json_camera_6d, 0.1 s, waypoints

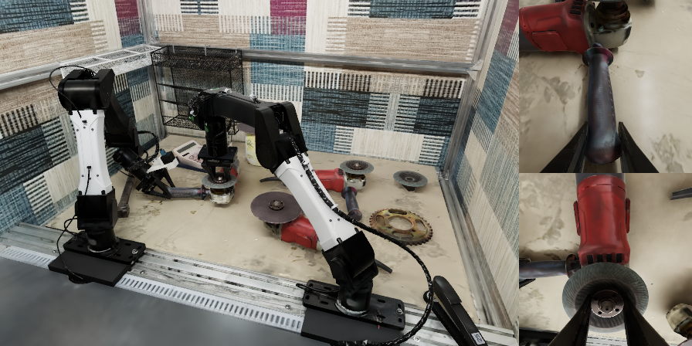R -117 10 1029, 1 80 60, 99 9 -14, 39. L -282 60 1093, 74 63 23, -15 48 -87, 38. Camera 600, -1 -88 -48
{"right": {"position": [-0.117, 0.010, 1.029], "rotation": [0.167, -0.594, 0.787, 0.986, 0.092, -0.139], "gripper": 0.039}, "left": {"position": [-0.282, 0.060, 1.093], "rotation": [0.655, -0.608, -0.448, -0.146, 0.479, -0.865], "gripper": 0.038}}

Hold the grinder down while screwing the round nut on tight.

{"right": {"position": [-0.116, 0.010, 1.029], "rotation": [0.306, -0.570, 0.763, 0.952, 0.175, -0.251], "gripper": 0.052}, "left": {"position": [-0.282, 0.060, 1.093], "rotation": [0.657, -0.603, -0.453, -0.152, 0.482, -0.863], "gripper": 0.024}}
